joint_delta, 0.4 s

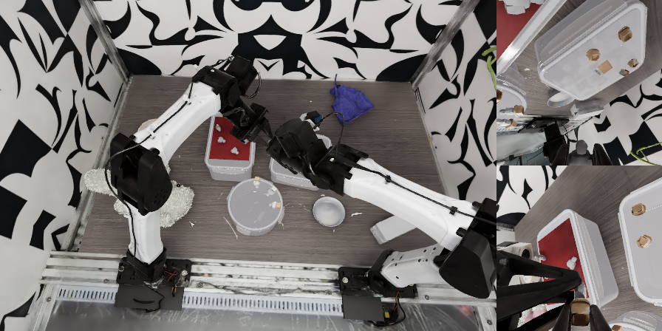R joints 50 84 68 -27 16 73, 303 -15 211, 66 36 -66, -25 -72 -65, 12. L joints -29 113 109 -68 33 -79, 328 5 198, -9 -61 -79, 72 -58 37, 18. Camera -99 29 843, 47 3 -88, 5 -100 -1

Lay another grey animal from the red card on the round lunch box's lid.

R501502501499506502488 L497499503497510505482
